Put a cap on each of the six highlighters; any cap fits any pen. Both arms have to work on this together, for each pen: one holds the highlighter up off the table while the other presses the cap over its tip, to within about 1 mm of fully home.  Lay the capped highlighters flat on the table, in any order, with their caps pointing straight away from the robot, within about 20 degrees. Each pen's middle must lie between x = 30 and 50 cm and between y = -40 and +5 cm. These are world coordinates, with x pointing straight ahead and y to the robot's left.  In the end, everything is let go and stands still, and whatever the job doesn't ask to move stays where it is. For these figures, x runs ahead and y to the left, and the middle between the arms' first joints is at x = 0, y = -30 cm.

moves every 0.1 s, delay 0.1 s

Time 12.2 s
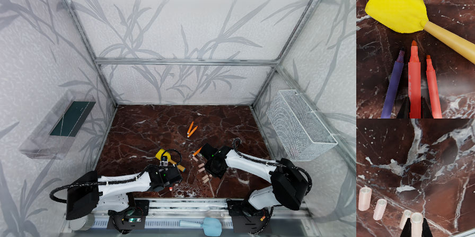C551 R549712318497600500578502438014 L484710314506590544600498491014

R491475523503495509490 L515479503494507489490
R484482533504494512490 L523485508494509488490
R480487535505493512490 L528488509495510488490
R475491539506491513490 L535488511496510485490
R472491543508491515490 L539488514496511483490
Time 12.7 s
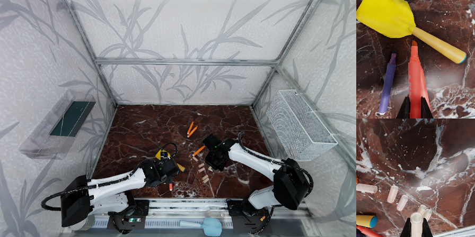C551 R547706327488599502579510440014 L487706315517592536598487486014

R472490544509491515490 L539488514497510483490
R470489546510491516490 L541486515497511482490
R468488548510491517490 L543485516498511481490
R469488547510492517490 L542484517498510482490
R469487547510492517490 L541484517499510482490
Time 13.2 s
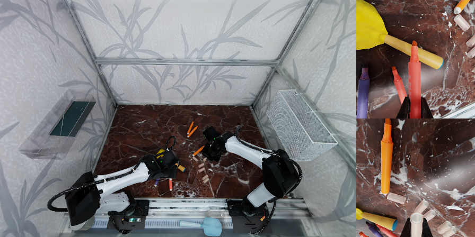C551 R540708342473596506581526447014 L497707320535590526593470480014

R470486544510492516490 L540483516499510482490
R471485542510492515490 L537483515500509483490
R474485537509493513490 L535482514500508484490
R479485526508495510490 L528482511502507487490
R479484519508495510490 L527483513502506488490
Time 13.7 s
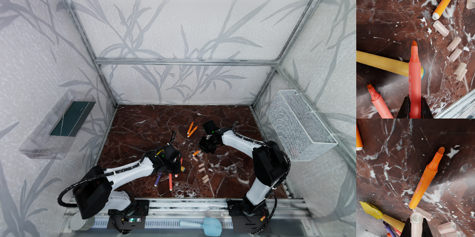C551 R535708353462592508580538453014 L504707323546587519588459476014

R479484513507496509490 L526484514502505488490
R478484512507496509490 L526485515502505489490
R479486511506496508490 L524484515502504489490
R480487510506497508490 L523483514502504490490
R479488509506497508490 L523483514502504490490
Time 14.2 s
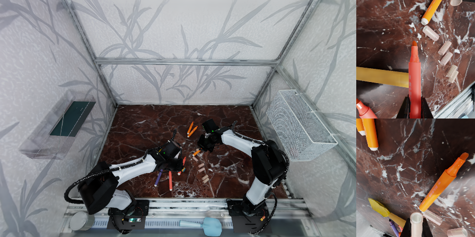C551 R532707356456589511578544456014 L508706325552584515584453474014

R479487509506496508490 L522484513502504490490
R479489507505496507490 L521485512503504490490
R483490506504497506490 L519485511503504491490
R485490505503498505490 L517485510503503492490
R487489505503498505490 L516485509503502493490
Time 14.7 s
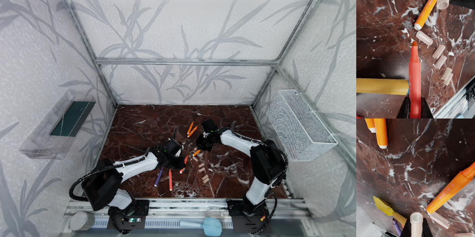C551 R529706357452587512577548459014 L511706327556582513581449473014

R488489505503498504490 L514485508504502494490
R488490505503498504490 L514485508504502494490
R488490505503498504490 L514485508503502494490
R489490506503498504490 L512488507503502495490
R491491506503499503490 L508493503502501497490
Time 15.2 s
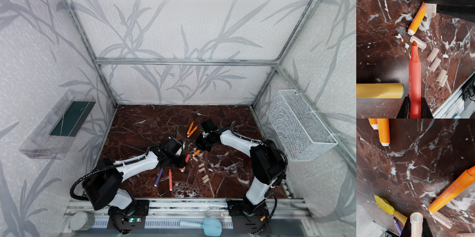C551 R527706356451586511577549460014 L513704329559580514579446471014

R495493505503500502490 L503498501
R498497502
hold
hold
hold
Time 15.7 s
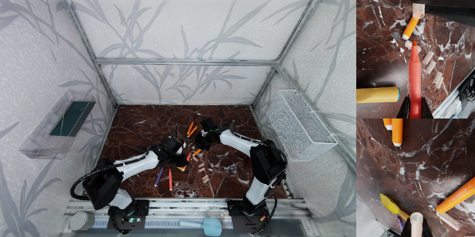C551 R525704358449585513576552462014 L515702330561578514578445470014

hold
R499501496
R498502494
R497504492
R499505491
R502505492
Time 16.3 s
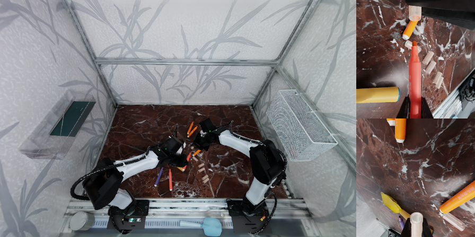C551 R523704357448584513576553462014 L515703330561578514578445470014

R502503492
R502501492
R503500493
R504499495
R505498498
